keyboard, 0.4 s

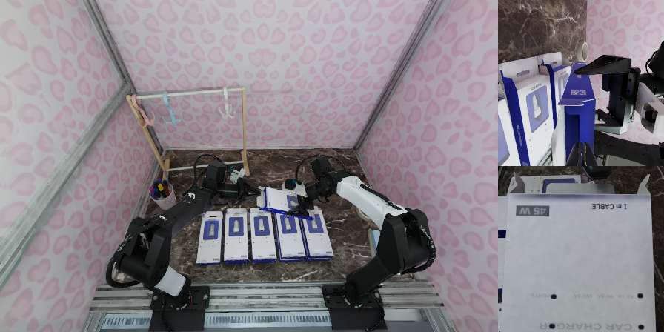R 156 716 413, -74 67 0, 1 1 100, 89. L 30 673 427, 93 35 13, 35 -94 2, 0. Camera 876, 0 77 64, 100 0 0

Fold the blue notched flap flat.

R> x2
